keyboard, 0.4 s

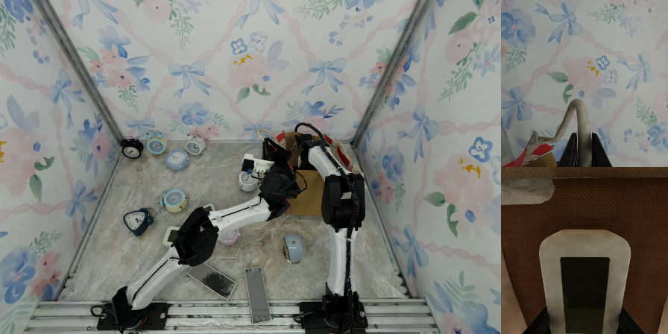R 220 831 579, 2 100 9, 100 -1 -6, 52. L 59 562 556, -35 -15 93, 25 -97 -6, 12. Camera 877, 1 78 63, 100 -1 0

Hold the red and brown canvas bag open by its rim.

R> a1 f6 s1 z13 L> x12
